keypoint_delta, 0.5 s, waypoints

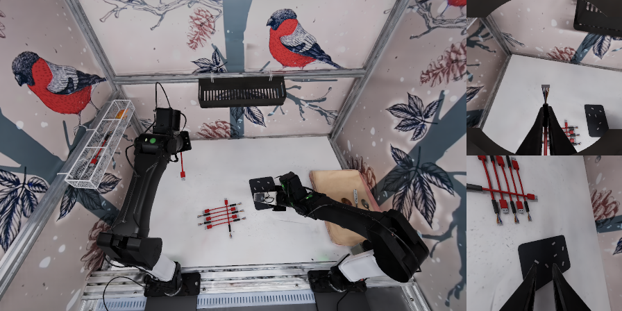R 136 788 412, -53 72 46, 6 -50 86, 25. L -208 538 509, -9 70 71, 98 -6 18, 8. Camera 891, -1 77 64, 100 1 0

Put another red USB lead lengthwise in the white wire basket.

R465501546568542443604572454 L446476568377471484399449481
